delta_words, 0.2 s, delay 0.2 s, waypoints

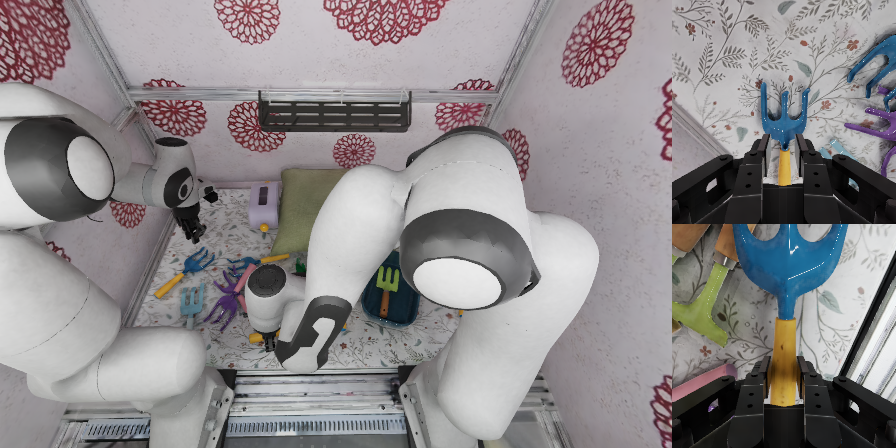R -175 802 263, -17 99 2, 25 7 -97, 22. L -447 740 546, -17 97 -15, 82 5 -56, 23. Camera 868, 1 78 63, 100 -1 0

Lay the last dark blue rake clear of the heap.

R right 1 down 5 near 12 tipnear 5 cw 18 tipleft 1 close 22 L tipaway 0 open 1
